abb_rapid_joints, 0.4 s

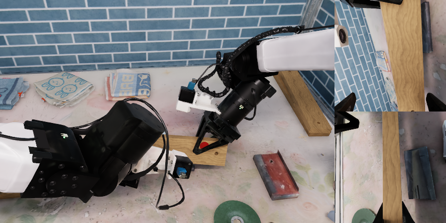R joints 18 111 79 -62 -42 -62, 287 -90 95, -27 62 -73, 92 -6 -39, 18. L joints -63 80 43 -8 -39 63, 254 38 150, 82 -20 -54, -50 22 -84, 93. Camera -124 1 561, 75 -4 -66, -3 -100 3
T_ROB_R: MoveAbsJ [18.4,111.5,79.2,-62.3,-42.0,-61.9], vmax, fine, tool0;
T_ROB_R: g_MoveTo 18.0;
T_ROB_L: MoveAbsJ [-63.1,79.8,43.4,-7.9,-39.4,63.5], vmax, fine, tool0;
T_ROB_L: g_MoveTo 92.8;

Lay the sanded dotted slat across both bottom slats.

T_ROB_R: MoveAbsJ [17.6,113.1,84.3,-68.2,-49.8,-60.9], vmax, fine, tool0;
T_ROB_R: g_MoveTo 0.0;
T_ROB_L: MoveAbsJ [-61.0,82.3,45.0,-3.5,-37.7,65.6], vmax, fine, tool0;
T_ROB_L: g_MoveTo 93.8;
